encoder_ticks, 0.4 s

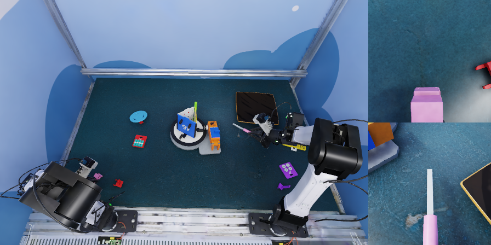R joints -13 108 48 -3 -52 -57, 380 -269 42, 48 69 -54, 82 -57 0, 11. L joints 68 75 29 -51 36 101, 140 396 40, 50 -32 -81, -51 -86 2, 9. Camera -123 27 847, 57 2 -82, 2 -100 0
1897,3281,2597,2012,1451,1398,11,2823,2899,2375,1465,2453,3201,9

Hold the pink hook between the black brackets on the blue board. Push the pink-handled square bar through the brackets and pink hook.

1906,3179,2528,1987,1456,1410,0,2631,2915,2433,1500,2387,2997,0
